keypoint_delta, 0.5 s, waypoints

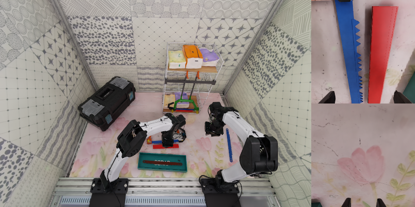R 352 783 388, 0 100 1, 98 0 -22, 31. L 74 843 365, -8 100 -1, 6 0 -100, 72. Camera 894, 1 78 63, 100 -1 0

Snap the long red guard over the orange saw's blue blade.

R500500500496500501504500499 L495495502517502507520501498
